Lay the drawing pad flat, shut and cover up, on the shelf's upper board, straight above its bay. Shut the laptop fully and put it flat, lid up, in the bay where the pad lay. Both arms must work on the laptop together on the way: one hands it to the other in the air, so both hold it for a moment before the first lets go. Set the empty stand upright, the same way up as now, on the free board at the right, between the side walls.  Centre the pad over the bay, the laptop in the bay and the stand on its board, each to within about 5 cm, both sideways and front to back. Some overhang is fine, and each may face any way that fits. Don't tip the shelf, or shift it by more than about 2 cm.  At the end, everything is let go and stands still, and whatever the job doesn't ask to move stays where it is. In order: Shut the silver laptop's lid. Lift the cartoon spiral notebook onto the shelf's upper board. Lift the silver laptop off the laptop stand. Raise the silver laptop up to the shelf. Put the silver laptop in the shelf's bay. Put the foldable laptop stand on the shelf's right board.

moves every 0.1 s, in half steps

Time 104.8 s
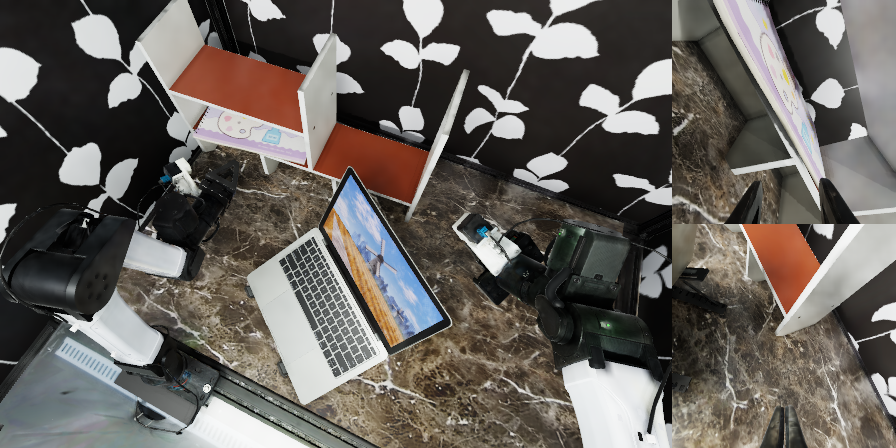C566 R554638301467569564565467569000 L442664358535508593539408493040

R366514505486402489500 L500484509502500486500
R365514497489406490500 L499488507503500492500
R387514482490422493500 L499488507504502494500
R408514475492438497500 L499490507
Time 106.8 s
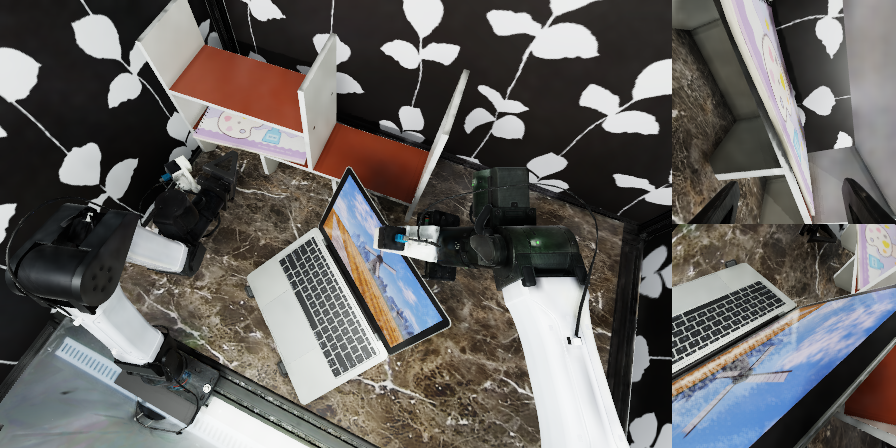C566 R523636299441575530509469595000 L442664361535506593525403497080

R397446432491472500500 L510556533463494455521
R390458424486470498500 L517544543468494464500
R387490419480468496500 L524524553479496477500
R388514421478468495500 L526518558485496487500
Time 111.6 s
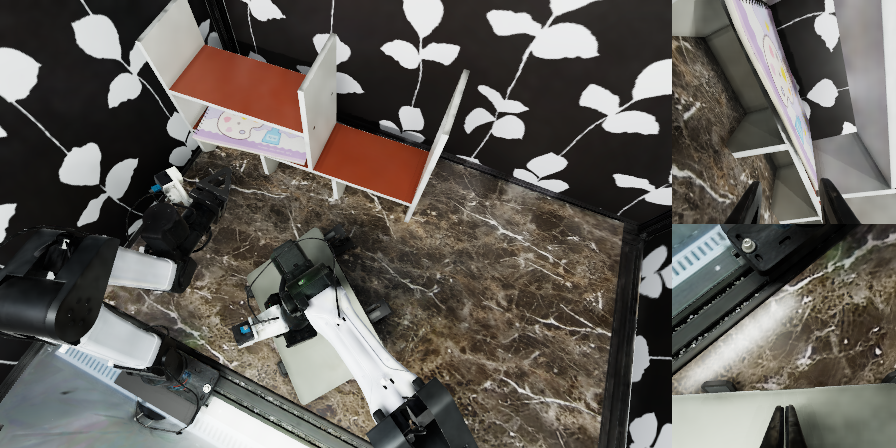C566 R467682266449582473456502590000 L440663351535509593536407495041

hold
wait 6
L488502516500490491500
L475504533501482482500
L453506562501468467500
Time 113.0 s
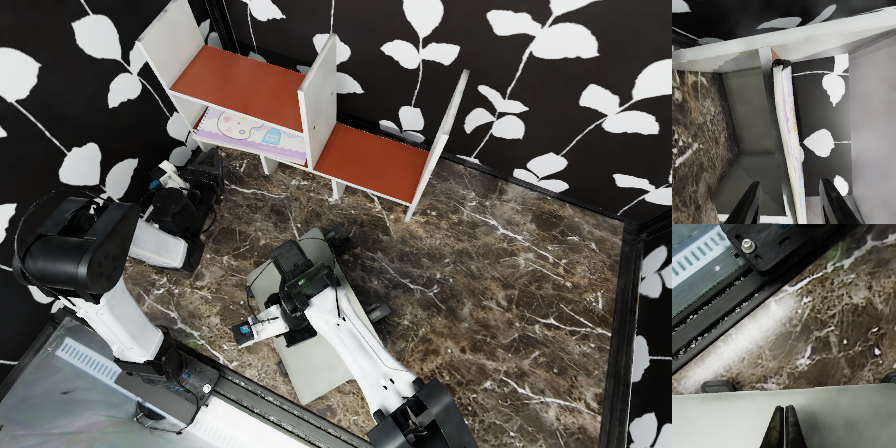C566 R467682266449582473456502590000 L430664367512503599513401501041

L455502571505468467500
L472508556505482478500
L481510550504488485500
L489510534502492490500
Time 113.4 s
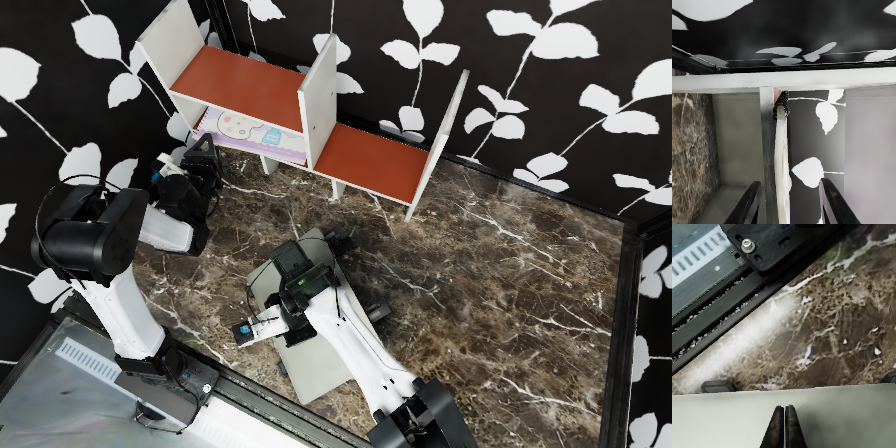C566 R467682266449582473456502590000 L426663376503499600503400499041

L492510521501494493500
L493512510499496494460
L495514509498496496460
L495514509498496496484
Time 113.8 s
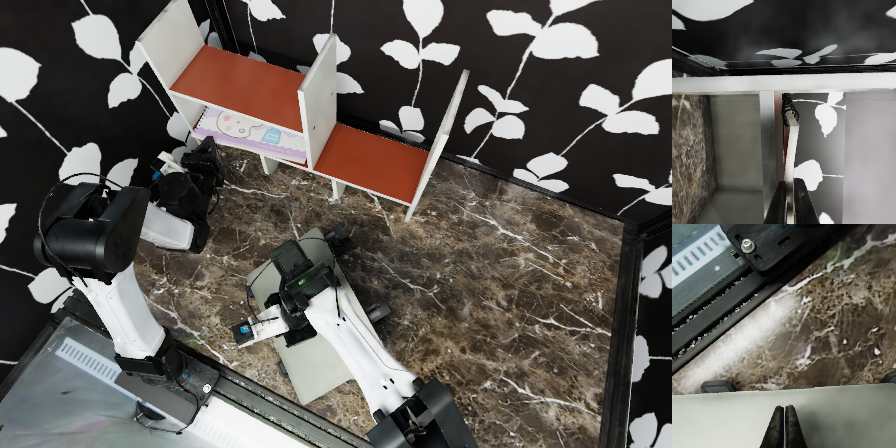C566 R467682266449582473456502590000 L426663376503499600502400499006

L495512509500496496495
L495506509501496497495
L494502507502496499495
L495502502
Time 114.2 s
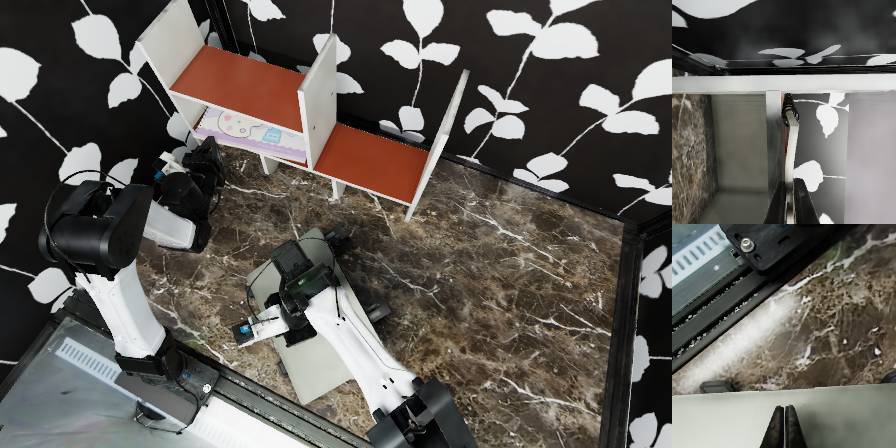C566 R467682266449582473456502590000 L426664377503498600501400498006

L495502502
L494502501
L494502501
L494500501
L494500501
L494500501
L494500501
L494500501
L496500500
L496502500
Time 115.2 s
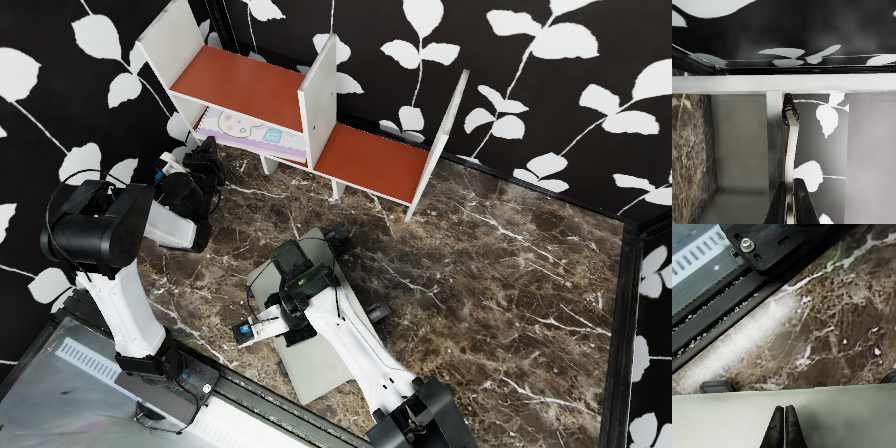C566 R467682266449582473456502590000 L427664377503498600501400498006

L494500501
L494500501
L494500501
L494500501
L496500500
L496500500
L493500494498504501495
L491500489498510501495
L486500478498514501495
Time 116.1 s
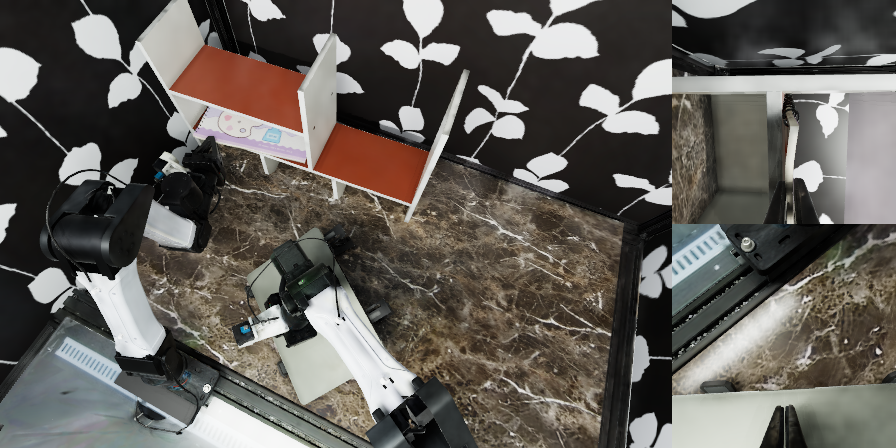C566 R467682266449582473456502590000 L426664377504498600501400498006

L481500467498516501495
L479500459498514501495
L481500454498514501495
L488500464498512501495
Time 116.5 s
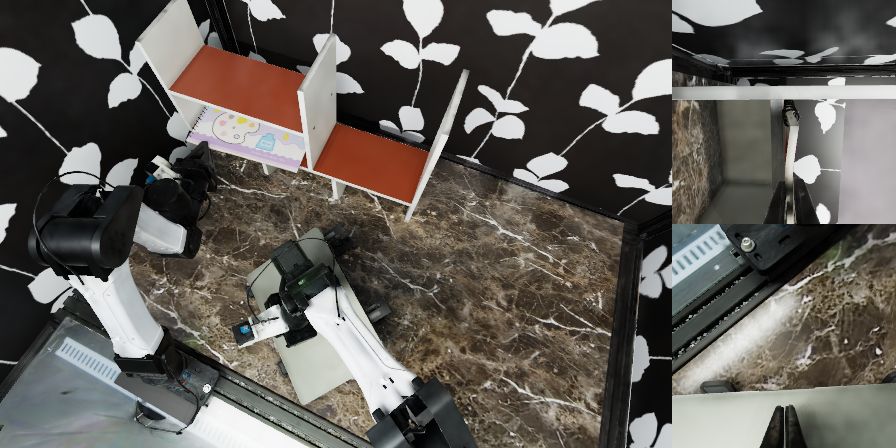C566 R467682266449582473456502590000 L423665373508498600500400498006

L496498476498510501495
L502498484498508501534
L502498486498508501534
L509498485498510501523
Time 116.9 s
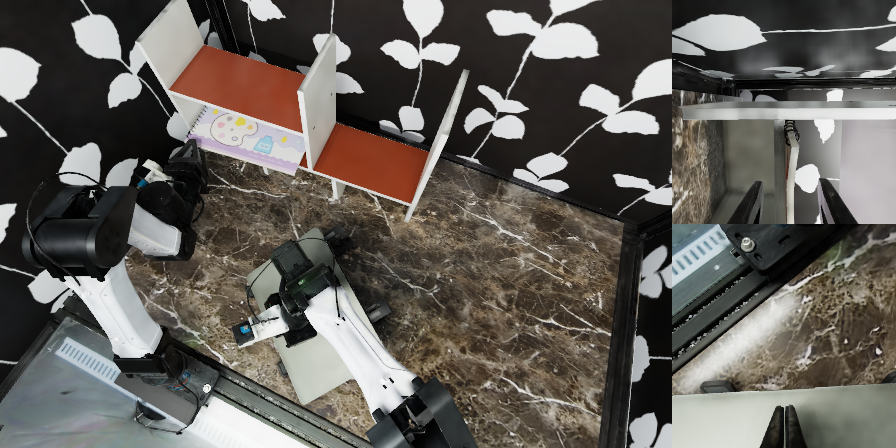C566 R467682266449582473456502590000 L417665372502498600500400498038

L533496485498518501500
L560494482501534502500
L576492484501544502500
L603496476501564502500
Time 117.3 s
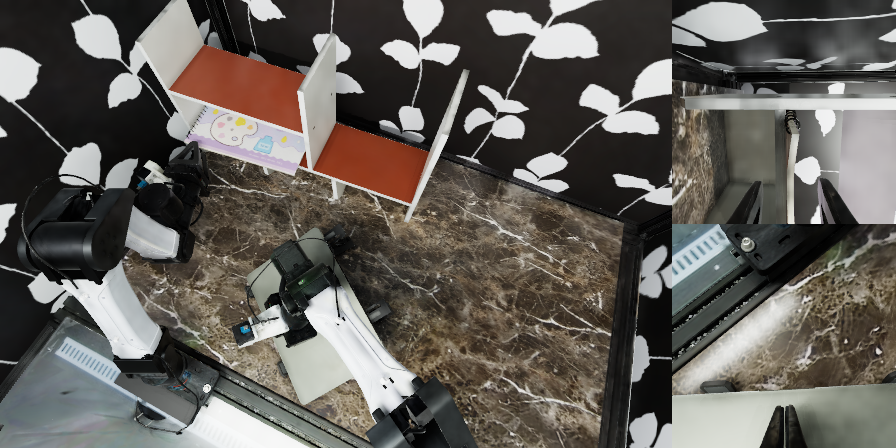C566 R467682266449582473456502590000 L420665371509499600500400499038

L626498468501580502500
L625500466501580502500
L616500466501574502500
L587498474503554501500
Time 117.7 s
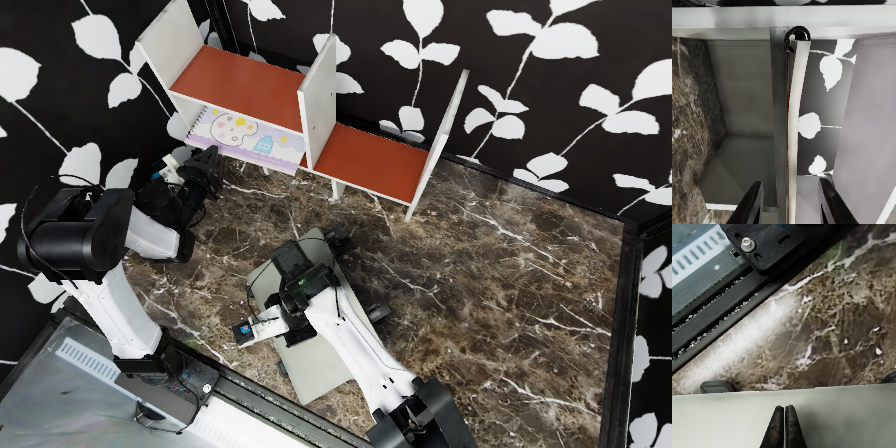C566 R467682266449582473456502590000 L433665367537500593500400499038

L564496482503540501500
L547498488503528501500
L537498490503522501500
L532500492503518501500
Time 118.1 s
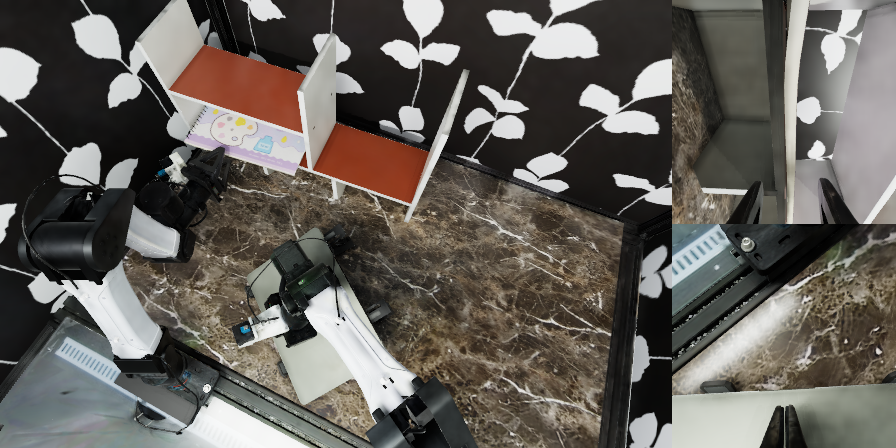C566 R467682266449582473456502590000 L436665366544499590500400499038

L530500493503518501500
L526500495501514502500
L518502496500510500500
L510506498
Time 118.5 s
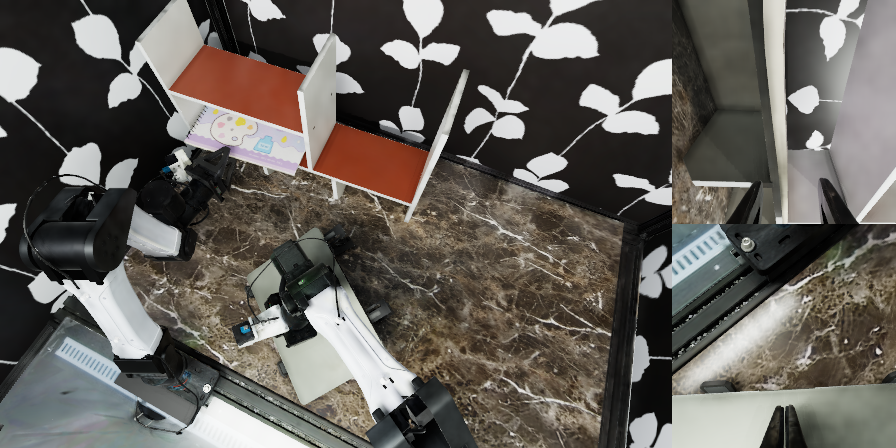C566 R467682266449582473456502590000 L440664366549498587500400498038

L504508498
L498508501
L498506501
hold
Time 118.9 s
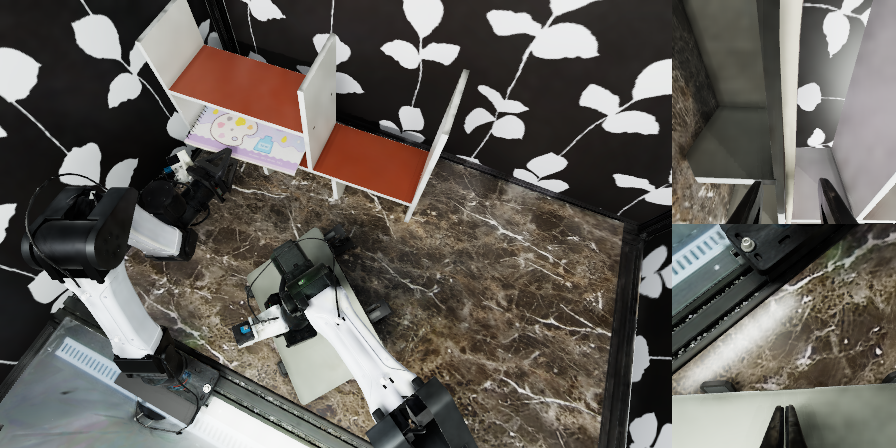C566 R467682266449582473456502590000 L440664365550499586500400498038

hold
hold
R514488511497506503514 L505500506500492500500
R525478522495512504507 L512500512500486500500
R554454542490526513514 L516498521500486500500
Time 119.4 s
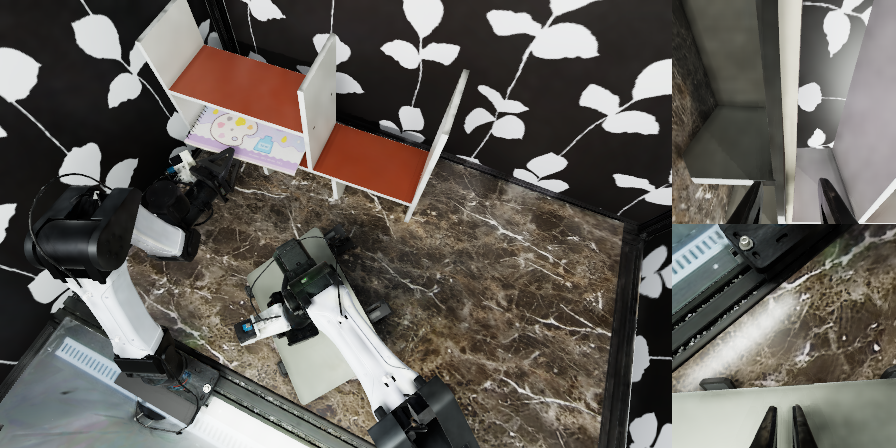C566 R467682267448581473457502590009 L442664366550499587500400498038

R578430562485538520508 L513498529500486500500
R601402575482550528519 L499502527500488500500
R607374582485556535513 L492506517498490501500
R608366575479562540524 L490512507496492500462
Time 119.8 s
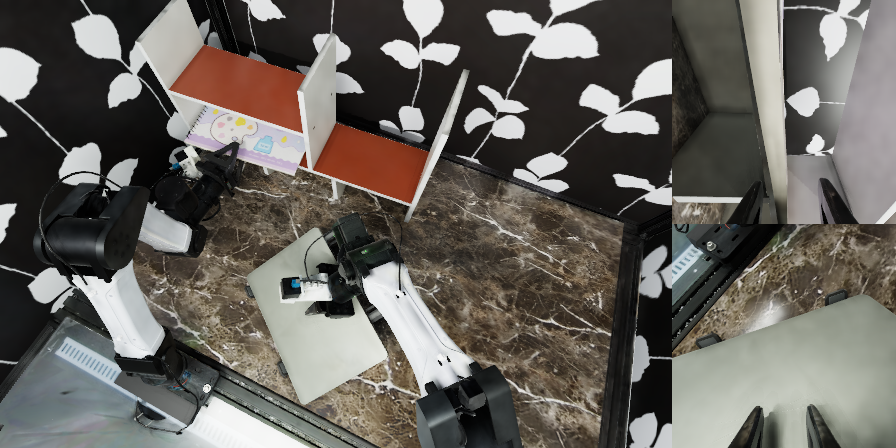C566 R484676280436574481481509598029 L444663369546497588500400497038

R606376566470566542517 L493508503496494502462
R594408548454566540511 L495508502496496502484
R580436532443564539500 L495498502500496500495
R557464514430558535500 L495498502500496500495
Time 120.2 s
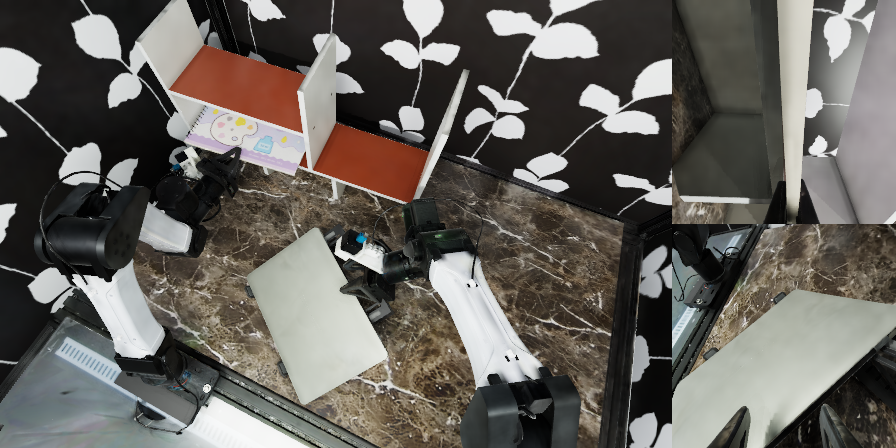C566 R504665292418558496518531594048 L444665369546498589500400498006

R543484507424554532500 L495498502500496500495
R529498502422548531500 L494476483504502500495
R523514498418544528500 L493454464511506500495
R516520497430534525500 L479440424511508500495
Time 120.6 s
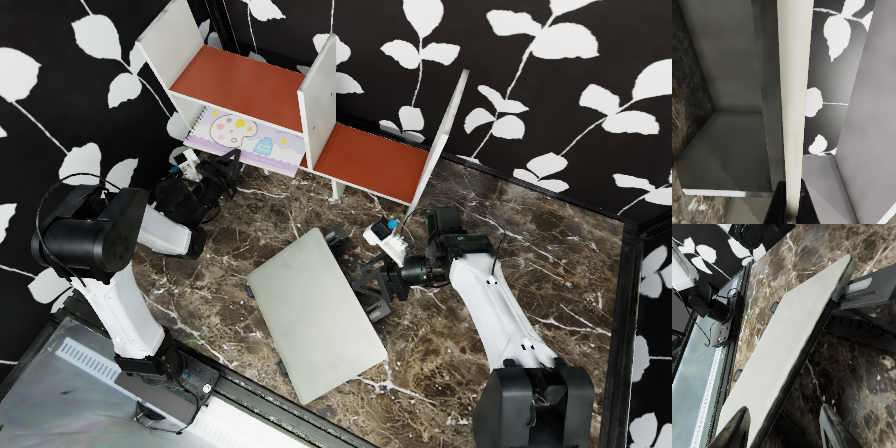C566 R510667292411546498533565569048 L443664366546499589500400499006

R510514498445526520500 L470426393515508500495
R502498499467516515500 L458410376520508500495
R499488503483510510500 L457396375524508500495
R498486505494504507500 L462386375525510502495
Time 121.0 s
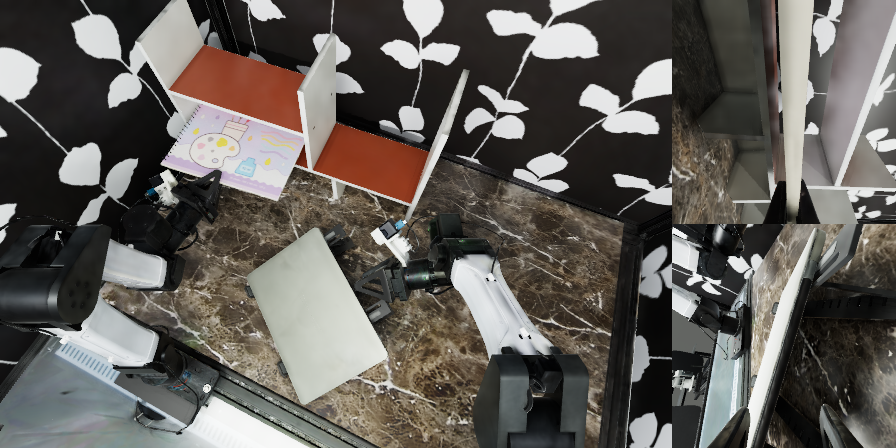C566 R511669292409542497534578552048 L436657348546500589500400500006

R500488504498502505500 L463388372523510503495
R500490504 L468398385515510504495
R500490504 L473418396504508505495
R502492504 L487418427492510501495
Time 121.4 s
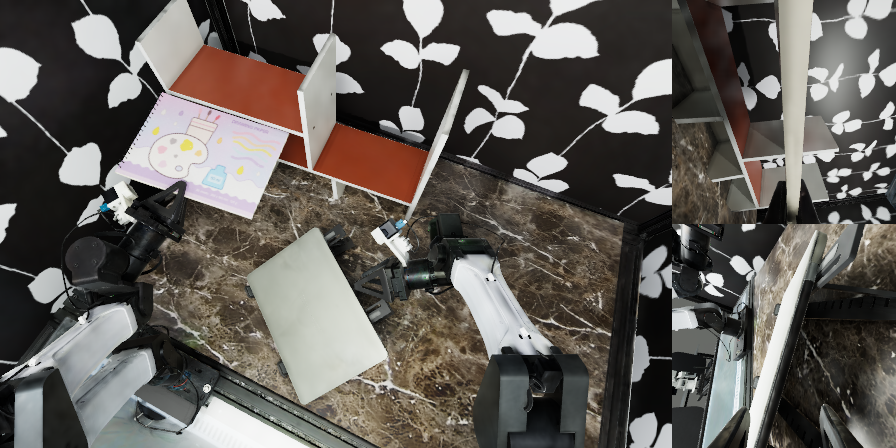C566 R510668292409540497533579552048 L428638330544490589503401487006

R502494504 L497416449484510498495
R502494504 L507430477478512495495
R502496504 L509442491477510493495
R499496503 L508474494482508493495
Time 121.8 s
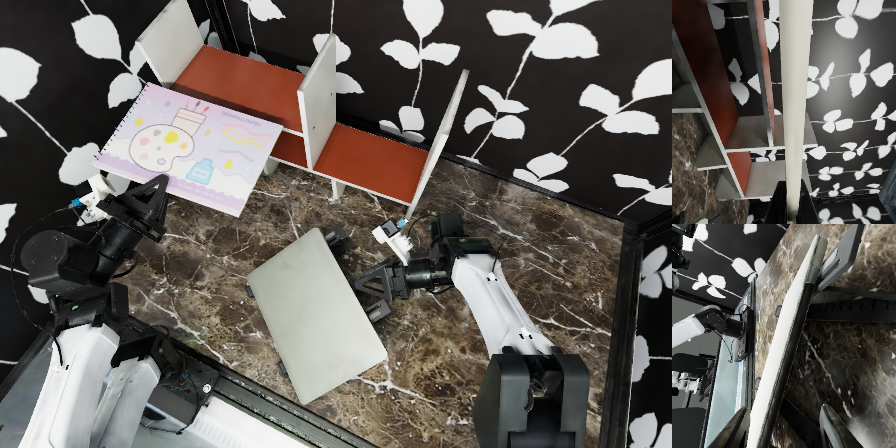C566 R511668292408540498533579551048 L428627327546496589502400495006

R501498502 L506488493488508497495
L507486490497506499495
L507470490507506501495
L507458490514506502495
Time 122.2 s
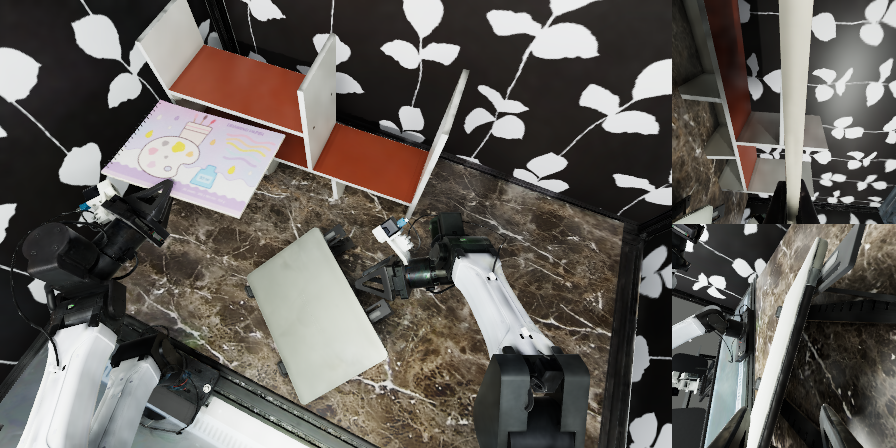C566 R511668292408539498533579551048 L428631327546504588498400506006

L505452491517506503495
L505454491517506503495
L506462493515504504495
L505476496512502503495
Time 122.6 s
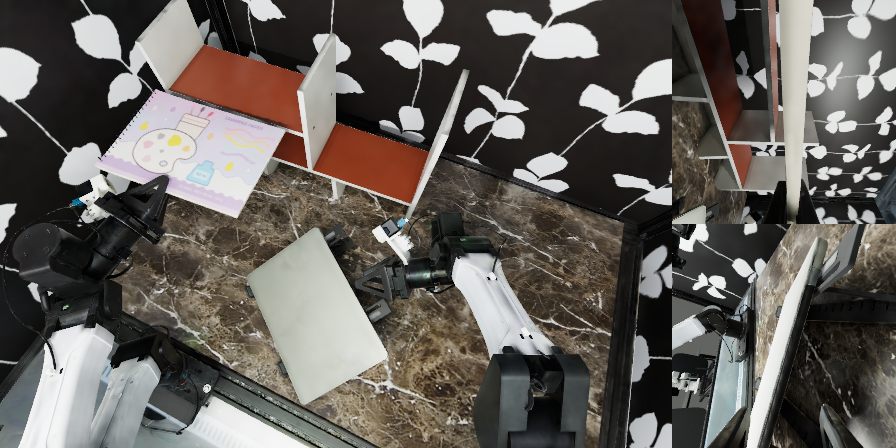C566 R511668292408539498533579551048 L428626326548500588500400500006

L502490499505502502495
hold
hold
L499504503
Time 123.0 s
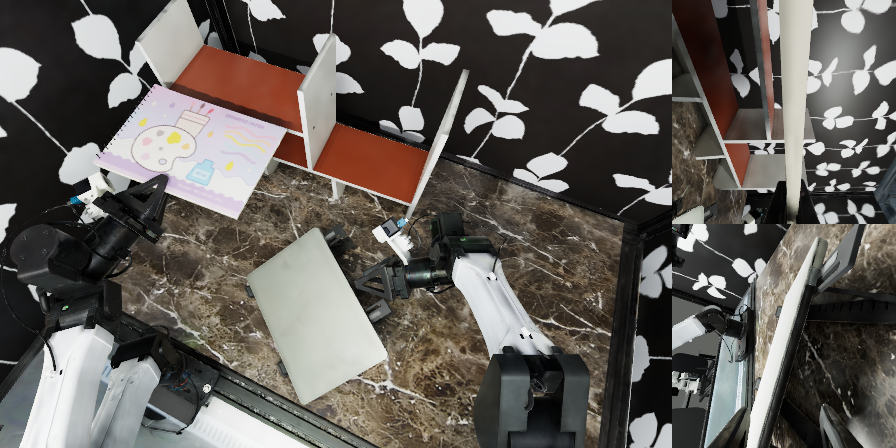C566 R511668292408539498533579551048 L429625325549498587500400498006

L497504503
L497504503
L496504502
L498502501
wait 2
R491504500489506500500 L508500514
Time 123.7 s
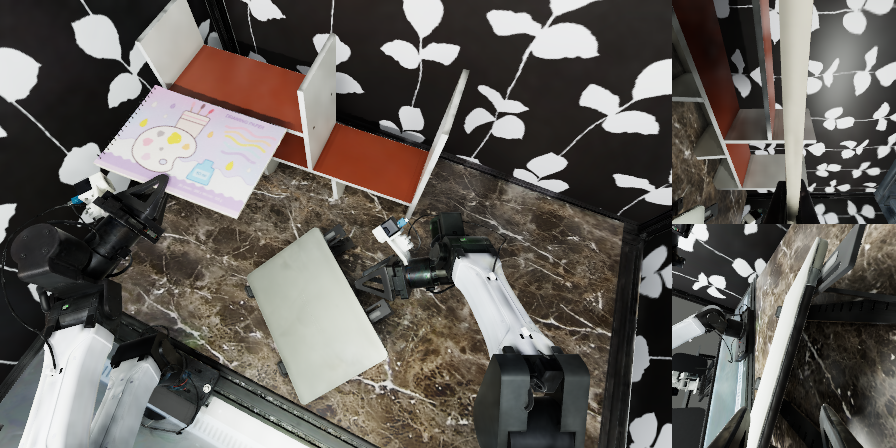C566 R511668292408539498533579551048 L429625326549499587500400498006

R485506500479510498500 L517500528
R469512499460518498500 L526498554497498499495
R457516497445524498500 L535494570
R441518496452520500500 L534490586
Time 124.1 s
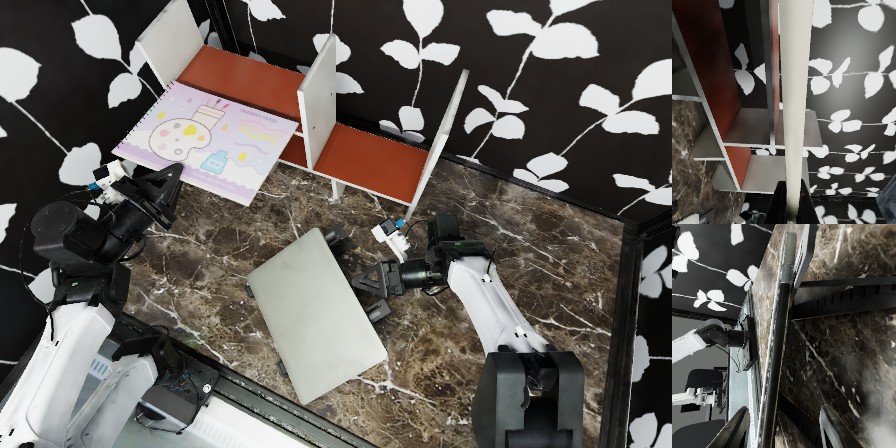C566 R508671293408540498537587532048 L434627334552503586499400504006

R433514497464516498500 L527486591506494499495
R437508502482510499500 L527478595511492500495
R443502506493508499500 L527474595513494501495
R463492510 L530474592515494500495
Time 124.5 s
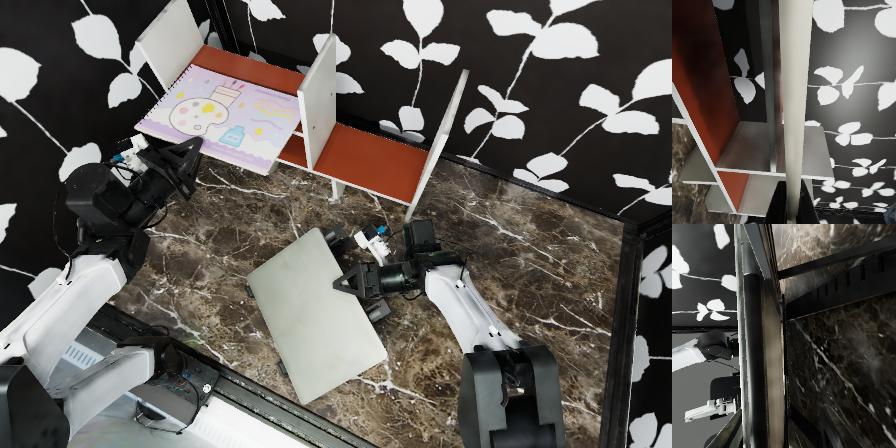C566 R500675292408539496538591517048 L438629348551505586500400506006

R478486510506504499500 L531476589514496498495
R490482507506502499460 L532482582513496499495
R493484503505502498460 L532486576511496500495
R494486501506502495472 L527492560508496499495
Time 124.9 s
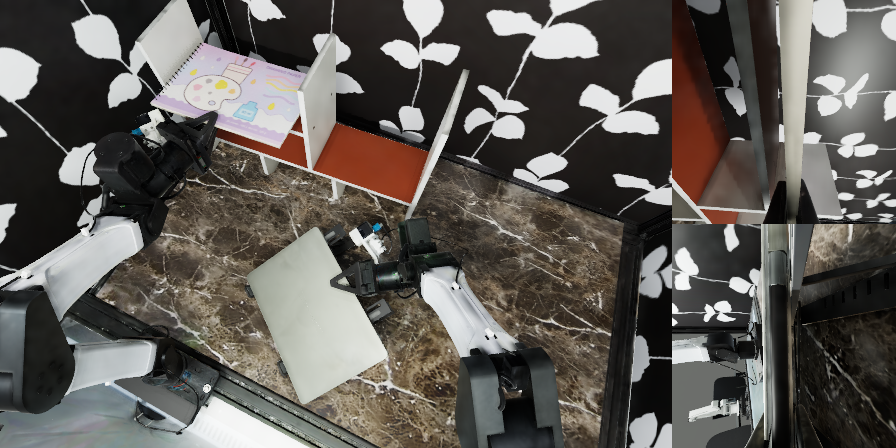C566 R497673292407536497535592519013 L444628364550503587500400503006

R498504501503504492488 L522496549508498499495
R503504501501504493488 L515504528508498499495
R502504499499502494488 L510512513506498499495
R496476495494500507490 L508518503506500499495
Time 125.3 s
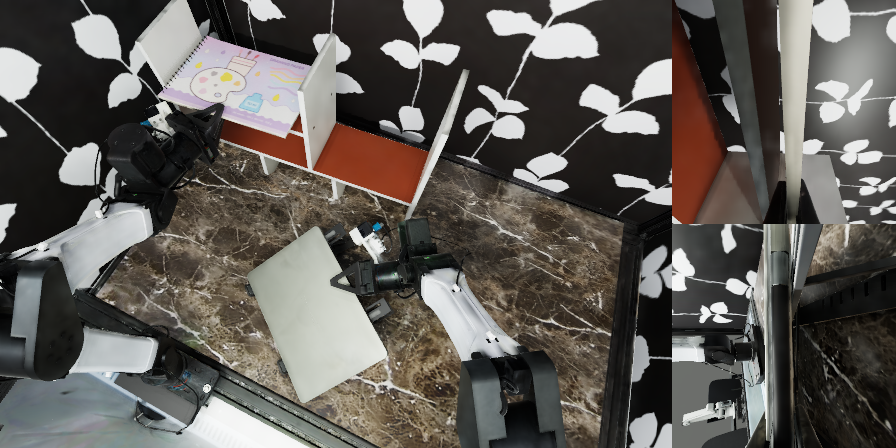C566 R497673293408538498537591520013 L445630369549502587500400502006

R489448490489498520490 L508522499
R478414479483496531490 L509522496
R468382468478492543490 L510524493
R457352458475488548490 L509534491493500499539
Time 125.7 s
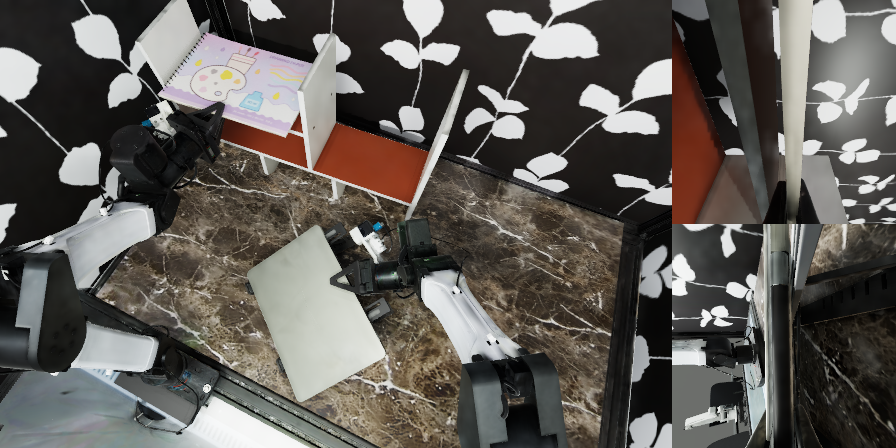C566 R497672293408538499538591516012 L445629370549499587500400499012

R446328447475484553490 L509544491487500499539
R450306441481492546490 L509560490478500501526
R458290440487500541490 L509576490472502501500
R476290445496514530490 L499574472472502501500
